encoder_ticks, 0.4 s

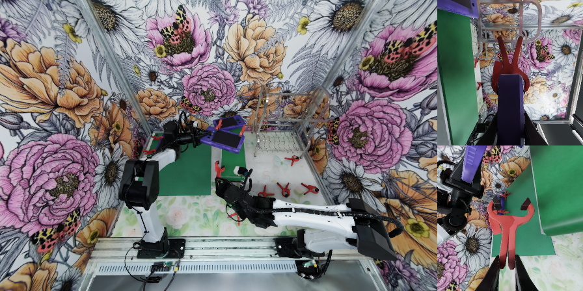R joints 71 83 51 5 36 76, 227 52 214, 80 48 -37, 0 -61 -80, 19. L joints -6 111 73 42 72 -93, 452 100 275, 22 -98 1, -1 1 100, 22. Camera -65 58 796, 65 -1 -76, -1 -100 0
2859,2992,2625,2106,2463,2911,19,1985,3313,2875,2526,2869,986,22

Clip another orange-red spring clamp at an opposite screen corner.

2882,3111,2724,2305,2548,3006,0,1985,3313,2875,2526,2869,986,0
